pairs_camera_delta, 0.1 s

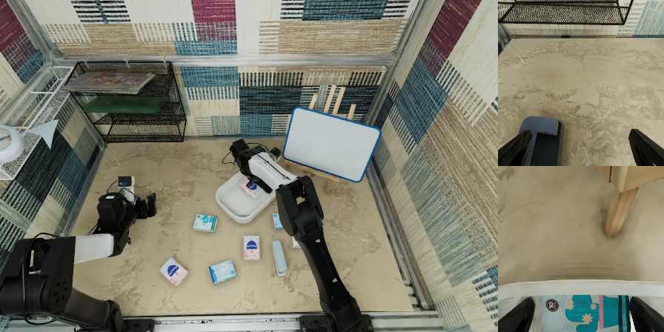R 63 50 1052, 35 24 90, 72 55 -43, 93. L -378 104 934, -1 -42 91, 100 -1 1, 93. Camera 886, -1 -62 -78

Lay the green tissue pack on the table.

R: position x=-1 y=+5 z=+2 rotation rx=-1.6 ry=-0.5 rz=-0.4 grip=+1 | L: position x=+0 y=+0 z=+0
